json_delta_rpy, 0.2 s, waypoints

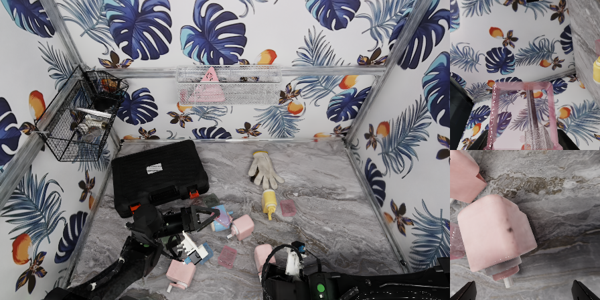R 115 -109 78, 56 17 -81, -19 -92 -33, 82. L 230 79 242, 21 -98 4, 35 4 -93, 54. Camera -96 56 872, 67 -1 -74, -2 -100 0

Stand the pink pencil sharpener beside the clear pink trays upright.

{"right": {"position": {"x": 6.6, "y": 3.6, "z": 6.1}, "rotation": {"roll": -5.3, "pitch": -14.3, "yaw": 5.1}, "grip": 0.88}, "left": {"position": {"x": 0.2, "y": -0.2, "z": -0.1}, "rotation": {"roll": 0.0, "pitch": 0.0, "yaw": 0.1}, "grip": 0.14}}
